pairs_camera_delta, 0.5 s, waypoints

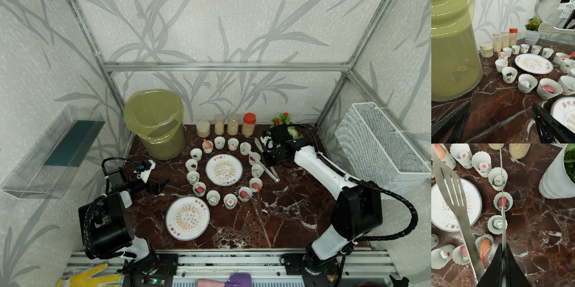R 233 75 877, -12 26 96, 95 -25 19, 4. L -247 136 881, 65 -34 68, 73 53 -44, 94. Camera 875, 0 -63 -77

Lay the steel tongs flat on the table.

R: position x=+148 y=+73 z=+15 rotation rx=+1.4 ry=+5.0 rz=+6.6 grip=-4 | L: rotation rx=-0.1 ry=+0.1 rz=+0.0
